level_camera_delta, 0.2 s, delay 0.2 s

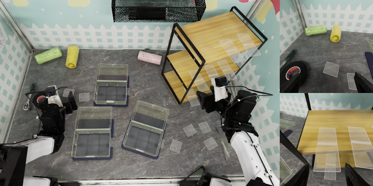R 309 678 380, -32 42 85, 93 -1 36, 62. L -329 757 383, -23 31 92, 97 2 23, 93. Camera 863, 4 88 47, 100 -4 0

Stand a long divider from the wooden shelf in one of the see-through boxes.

R499504506499502501499 L500500500
